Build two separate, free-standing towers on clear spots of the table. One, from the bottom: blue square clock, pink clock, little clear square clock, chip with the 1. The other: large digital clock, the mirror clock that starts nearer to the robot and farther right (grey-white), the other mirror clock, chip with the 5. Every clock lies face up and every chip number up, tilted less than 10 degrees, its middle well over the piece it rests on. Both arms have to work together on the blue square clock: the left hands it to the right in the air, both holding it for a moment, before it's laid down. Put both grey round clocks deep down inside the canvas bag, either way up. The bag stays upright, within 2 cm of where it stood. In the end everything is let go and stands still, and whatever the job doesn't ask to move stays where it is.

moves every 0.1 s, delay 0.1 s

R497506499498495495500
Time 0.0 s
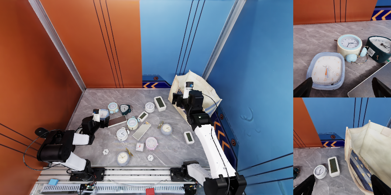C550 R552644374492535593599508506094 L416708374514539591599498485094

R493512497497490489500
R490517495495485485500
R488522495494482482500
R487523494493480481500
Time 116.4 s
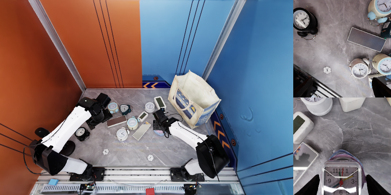C550 R525707353497586550600503501079 L426679343482596520576501565094

R501467477
R500462470
R496478460493499499500
R494498454487498497500
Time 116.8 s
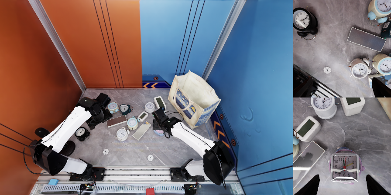C550 R523697349495585552600504503079 L426679343482596520576501565094

R495512454484498496500
R494518452482498496500
R491518452482498497500
R488518452482498498500
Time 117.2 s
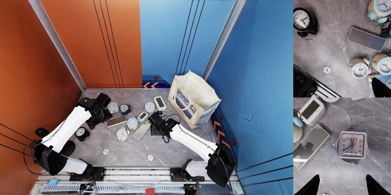C550 R519698337496590542600501507079 L426679343482596520576501565094

R488518451482498499481
R488518451481499499481
R488517452482499499489
R488518452481498498500
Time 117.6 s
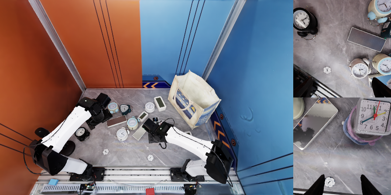C550 R514703324496596529599501512061 L426679343482596520576501565094

R489516454482499498500
R492514457483499498500
R495511463486500498500
R497509469488500498500
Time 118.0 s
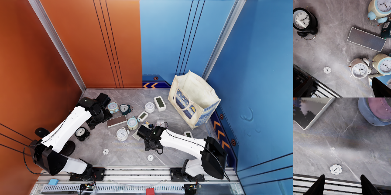C550 R509707314496598517599502515060 L426679343482596520576501565094

R499508473489500498500
R500507475490500497500
R501506478491500497500
R502505479491500497500
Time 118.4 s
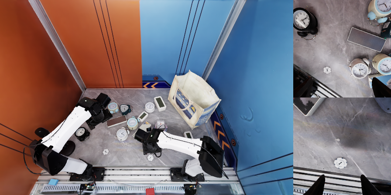C550 R506710308495599510599503517060 L426679343482596520576501565094

R503504481492501498500
R503504481492500498500
R503504481492500497500
R504504483493500497500
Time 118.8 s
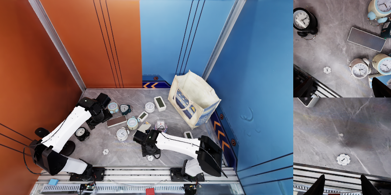C550 R504710305495600506598504517060 L426679343482596520576501565094

R506503486494500497500
R507501488495501497500
R507501490495501497500
R507501490495500497500
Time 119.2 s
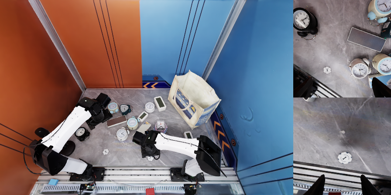C550 R504711303495600504598504517060 L426679343482596520576501565094

R507501490495500497500
R507501491496500497500
R505501494497500498500
R503501496
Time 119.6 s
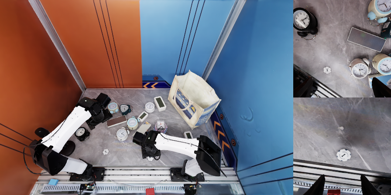C550 R505711301497600501599503517060 L426679343482596520576501565094

R502501498
hold
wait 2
R501514500
R500527500
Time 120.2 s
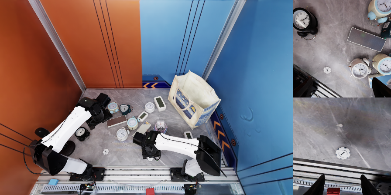C550 R505711301497600499599503517060 L426679343482596520576501565094

R500526500
R498527502
R494523503502500503500
R495522503502500503500
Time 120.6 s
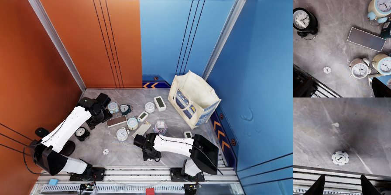C550 R507719300500600498599501517060 L426679343482596520576501565094

R496520503
R495517503502500502500
R496515503
R497514502
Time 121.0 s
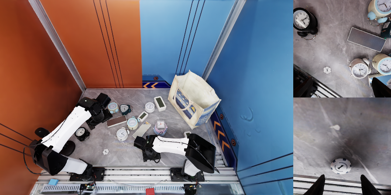C550 R506724300499600499599501517060 L426679343482596520576501565094

R498513502
R498512502
R499512502
R499511502
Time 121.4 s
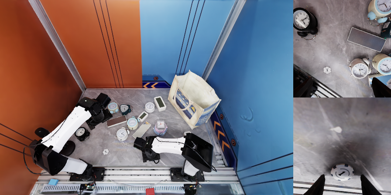C550 R506728300499600499599502517060 L426679343482596520576501565094

R500508502
R500506502
R500504502
R501504502
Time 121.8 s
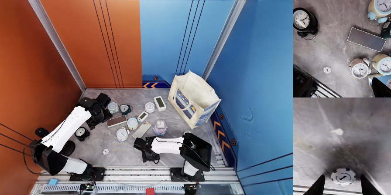C550 R505729300498600499599502517060 L426679343482596520576501565094

R502504501
R502504501
R502504501
R502504501
R503504501
R503504501
R503504501
R503504501
R503504501
R503504501501500500460
R503504501501500500460
R502504500500500500460
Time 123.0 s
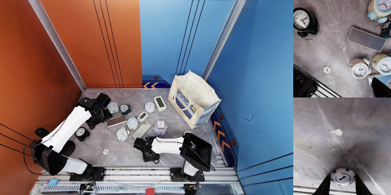C550 R505729300498600500599502517040 L426679343482596520576501565094

R502504500500500499462
R502504500500500499462
R502504500500500499462
R502504500
R502504500
R502504500
R502503500
R502504500
R502504500
R502504500
R502504500
R502504500
R502504500
R502504500
R502504500
R502504500
R502489500
R502475500
R502454500
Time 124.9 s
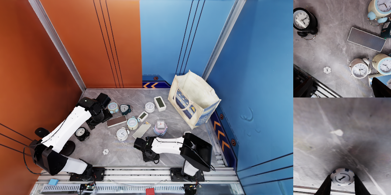C550 R506729300498600500599502517038 L426679343482596520576501565094

R499435501
R500424501501501502490
R506423499
R516429504499502496490
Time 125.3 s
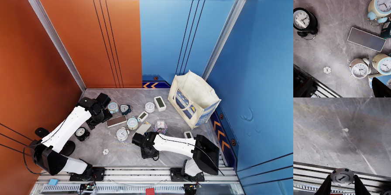C550 R502711302494600502598506517038 L426679343482596520576501565094

R522433512498503495490
R527452523498504495490
R530470531498503495490
R530484534498502495490
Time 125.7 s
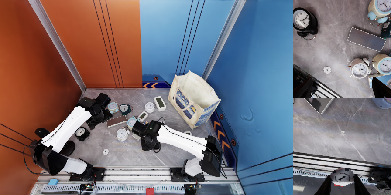C550 R503694306494600502599506512038 L426679343482596520576501565094

R525489536498500497490
R520490539499499498490
R518490540500499500490
R512491527
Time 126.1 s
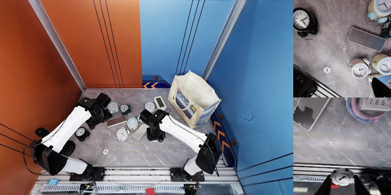C550 R512692319498600500600502505038 L426679343482596520576501565094

R512491527
R513490531501498500490
R514490539501499500490
R518491543501501500490
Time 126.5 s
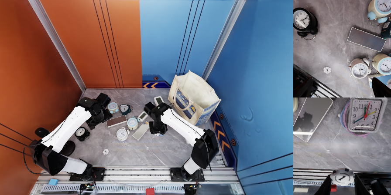C550 R516691330498600500600502504038 L426679343482596520576501565094

R518491542501500500490
R518490541501500500490
R517498538
R515505532501499500490
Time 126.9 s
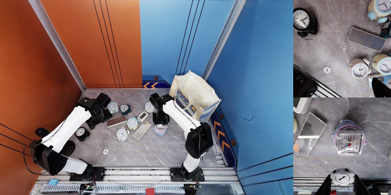C550 R521691345497600501600503499038 L426679343482596520576501565094

R511507521
R505509515
R501509510502498501490
R501512506
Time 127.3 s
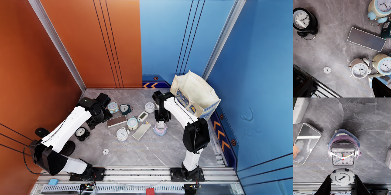C550 R524694351498600500600502499038 L426679343482596520576501565094

R502513504
R502509504
R502507505
R502506504
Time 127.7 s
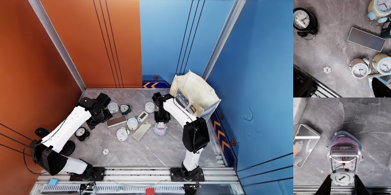C550 R524698351498600500600502499038 L426679343482596520576501565094

R503506503
R503506503
R503507504
R503506503
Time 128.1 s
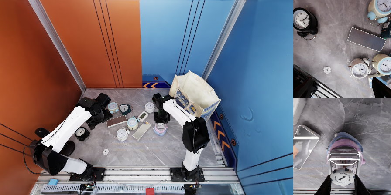C550 R524700351498600500600502500038 L426679343482596520576501565094

R503504503
R503501503
R503500503
R503500502
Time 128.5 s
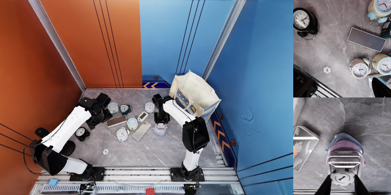C550 R524702351497600500600503500038 L426679343482596520576501565094

R503500502
R503500501
hold
hold
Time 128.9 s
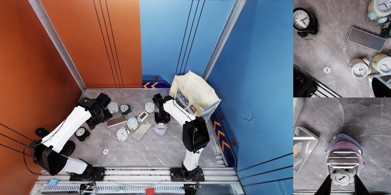C550 R524702352497600500600503500038 L426679343482596520576501565094

hold
hold
R500499500500500500517
R500499500500500500517
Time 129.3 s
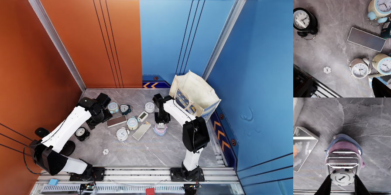C550 R524702352497600500600503500038 L426679343482596520576501565094

R500499500500500500516
hold
hold
hold
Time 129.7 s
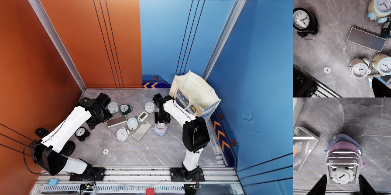C550 R524702352498600500600502500054 L426679343482596520576501565094

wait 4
R500485500
R500471500
R502469515505498501500
R506475528508496501500
R508488522505496500500
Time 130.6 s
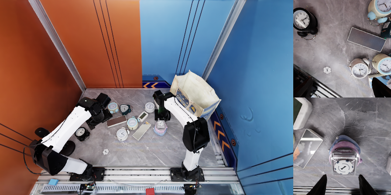C550 R524696354496600503600504501054 L426679343482596520576501565094

R508498528506495500500
R507503533507494501500
R507503542510493502500
R506506549514492503537
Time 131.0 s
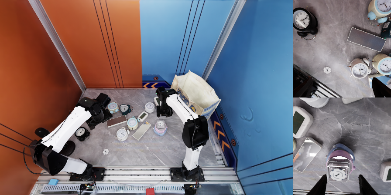C550 R528694363495600508600504504054 L426679343482596520576501565094

R505509551516490503537
R503511550517490503519
R503517550517489502500
R503521545516489502500
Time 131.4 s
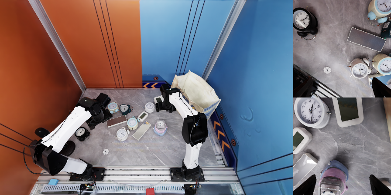C550 R531697376492598519599505512090 L426679343482596520576501565094

R503522541515489502500
R501517535514491502500
R499512531513492502500
R496509527512492502500
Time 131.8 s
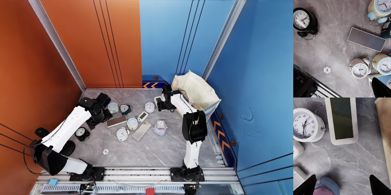C550 R534703386491595529598503520090 L426679343482596520576501565094

R496509523510493503500
R496510519508494503500
R497509516506496503500
R496508514506496502500
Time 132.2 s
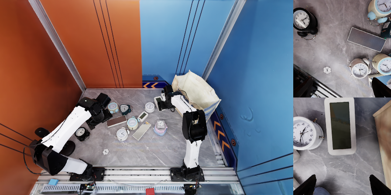C550 R535706391489593535597502525090 L426679343482596520576501565094

R496508513506496502500
R496508512506496503500
R496507512505497503500
R496505510504498503500
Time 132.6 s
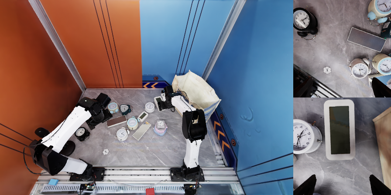C550 R535708393488592538596501528090 L426679343482596520576501565094

R495504507503498503500
R494502506503498502500
R495502505502498502500
R495502504502499502500
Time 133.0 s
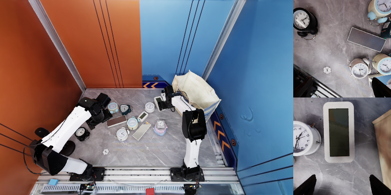C550 R535708394488591539596501529090 L426679343482596520576501565094

R495502504502499502500
R496502504502499502500
R496502502
R497502501
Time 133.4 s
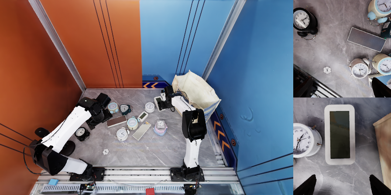C550 R535708395486590540596501529090 L426679343482596520576501565094

hold
hold
hold
hold
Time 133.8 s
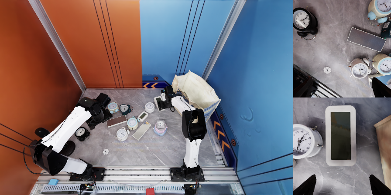C550 R534709396485590541595502530090 L426679343482596520576501565094

R499512502505499502500
R497523505509499503500
R497519505509499503500
R495508516510499503500
R493500525510499503500
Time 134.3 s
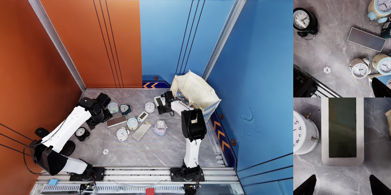C550 R534718393484589542595503530090 L426679343482596520576501565094

R494504522508499502500
R495509516504500501500
R496505515504500500500
R496502514504500500500
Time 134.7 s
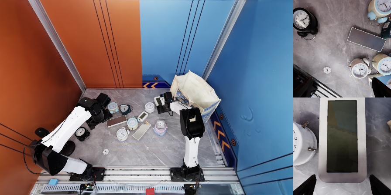C550 R533722398482587546595503531090 L426679343482596520576501565094

R497499514504500500500
R498497514504500501500
R498496515504501501500
R497496515504500500500
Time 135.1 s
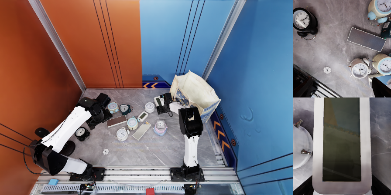C550 R533726399482587546595503531090 L426679343482596520576501565094

R497496514504500500500
R498494512504500500500
R499492511503501500500
R499490510503501500500
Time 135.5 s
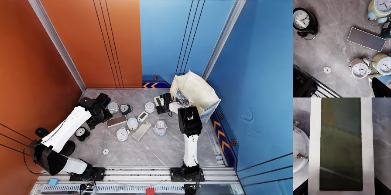C550 R533727400482587546595503531090 L426679343482596520576501565094

R499491510503501500500
R499492508
R499492507
R499493506502500500460
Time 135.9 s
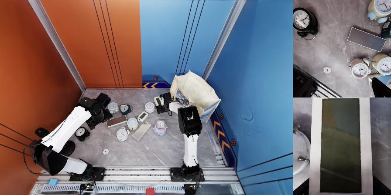C550 R532726401482586547595503531090 L426679343482596520576501565094

R500496504502500500460
R501498502501500500460
R500499501501500500460
R500499501501500500460
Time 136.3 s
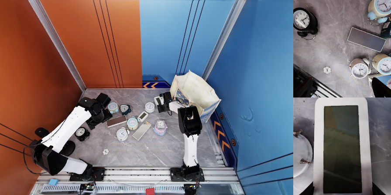C550 R532725402482586548595503531068 L426679343482596520576501565094

R500499501501500500460
R500499501
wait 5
R500484501
R500469500
